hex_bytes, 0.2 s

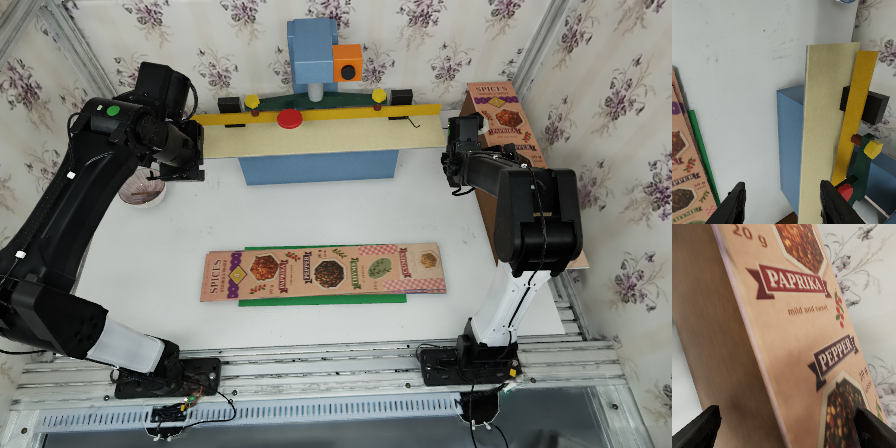R 383 716 600, 73 51 46, 67 -68 -30, 89. L -265 564 482, 0 86 50, -4 -50 86, 48. Camera 840, 0 86 52, 100 0 0

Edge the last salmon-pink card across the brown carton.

7F27CC7C27EB7E5806000800800800800800800760
